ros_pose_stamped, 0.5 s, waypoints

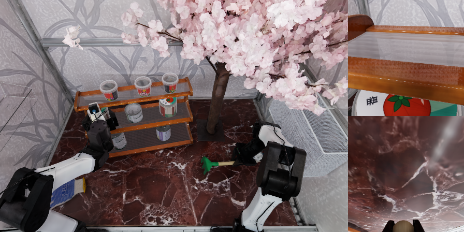R 287 -331 62, -7 42 -91, -99 -15 0, 20. L 438 267 234, 92 38 -8, 38 -93 -1, 84. Camera -112 -58 887, 63 0 -77, -1 -100 0
right_pose: {position: {x: 0.2871, y: -0.3307, z: 0.0615}, orientation: {x: -0.740, y: 0.636, z: 0.166, w: 0.140}}
right_gripper: {position: 0.0203}
left_pose: {position: {x: 0.4384, y: 0.2670, z: 0.2341}, orientation: {x: -0.721, y: -0.138, z: -0.665, w: 0.133}}
left_gripper: {position: 0.0842}

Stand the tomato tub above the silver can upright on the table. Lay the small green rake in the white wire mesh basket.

right_pose: {position: {x: 0.2816, y: -0.3198, z: 0.1216}, orientation: {x: -0.888, y: 0.445, z: 0.011, w: 0.112}}
right_gripper: {position: 0.0152}
left_pose: {position: {x: 0.3684, y: 0.2390, z: 0.2371}, orientation: {x: -0.730, y: -0.095, z: -0.671, w: 0.094}}
left_gripper: {position: 0.0780}
